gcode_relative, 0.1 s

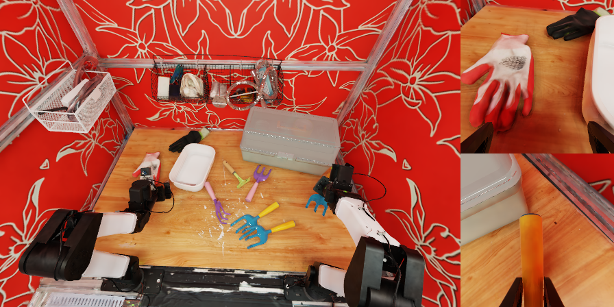R 332 -398 98, 62 -26 -74, -56 -81 -19, 20. L 346 307 54, 86 12 -49, 15 -99 2, 93. Camera -98 -34 794, 65 3 -76, 4 -100 -1

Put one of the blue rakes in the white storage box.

T1 G91 G1 X0.3 Y0.0 Z0.0 A0.0 B0.0 C0.0 S0.0
